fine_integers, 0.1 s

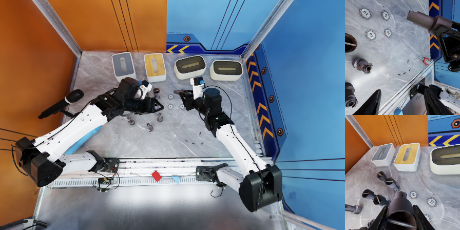R 362 -96 210, 65 62 -43, 54 -78 -31, 36. L 271 28 206, 21 -72 -66, -8 -69 72, 61. Camera 15 -35 849, 34 -2 -94, 9 -99 5
36204,-9625,20982,-22204,-4638,-12157,3578,27054,2821,20552,23102,191,2892,6131

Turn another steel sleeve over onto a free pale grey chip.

40185,-10542,16557,-25961,-5115,-9621,2376,28343,2968,16067,26426,-1827,4479,6226
